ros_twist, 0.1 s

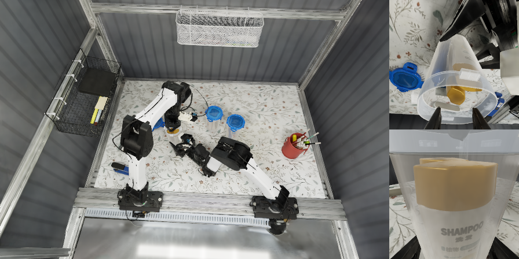R 308 166 42, 66 75 -2, 75 -66 1, 71. L 316 187 153, -9 19 -98, -98 -21 4, 36. Camera -190 39 1001, 50 3 -86, 5 -100 -1

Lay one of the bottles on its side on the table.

right_twist: {linear: {x: 0.000, y: 0.000, z: 0.000}, angular: {x: 0.00, y: 0.00, z: 0.00}}
right_gripper: {position: 0.030}
left_twist: {linear: {x: 0.000, y: 0.000, z: 0.000}, angular: {x: 0.00, y: 0.00, z: 0.00}}
left_gripper: {position: 0.034}
